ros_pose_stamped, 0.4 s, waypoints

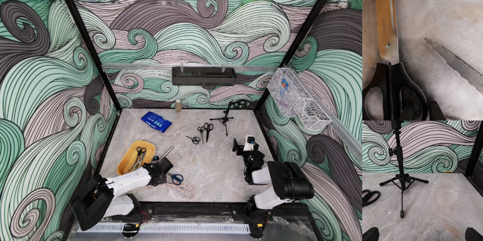R 364 -318 125, 99 -6 -12, -5 -100 4, 89. L 168 192 14, 27 4 -96, 12 -99 0, 14. Camera -124 65 893, 64 0 -77, 1 -100 1
right_pose: {position: {x: 0.3637, y: -0.3175, z: 0.1251}, orientation: {x: 0.749, y: -0.006, z: 0.662, w: 0.031}}
right_gripper: {position: 0.0893}
left_pose: {position: {x: 0.1676, y: 0.1920, z: 0.0141}, orientation: {x: -0.988, y: -0.062, z: -0.140, w: 0.010}}
left_gripper: {position: 0.0140}

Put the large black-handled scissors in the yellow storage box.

right_pose: {position: {x: 0.3637, y: -0.3175, z: 0.1252}, orientation: {x: 0.749, y: -0.006, z: 0.662, w: 0.031}}
right_gripper: {position: 0.0894}
left_pose: {position: {x: 0.1638, y: 0.1919, z: 0.0062}, orientation: {x: -0.990, y: -0.059, z: -0.127, w: 0.009}}
left_gripper: {position: 0.0000}
